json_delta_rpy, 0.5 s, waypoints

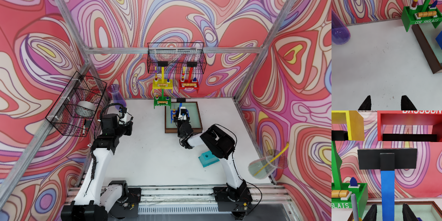R 477 -43 180, 98 -2 20, -2 -100 -2, 30. L 327 276 236, 81 -15 -57, -18 -98 0, 32. Camera -122 58 885, 64 0 -77, -1 -100 -1

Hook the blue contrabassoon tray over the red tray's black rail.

{"right": {"position": {"x": 12.2, "y": 1.5, "z": -4.8}, "rotation": {"roll": -1.3, "pitch": 1.5, "yaw": 0.2}}, "left": {"position": {"x": 0.0, "y": -0.3, "z": 0.2}, "grip": 0.36}}
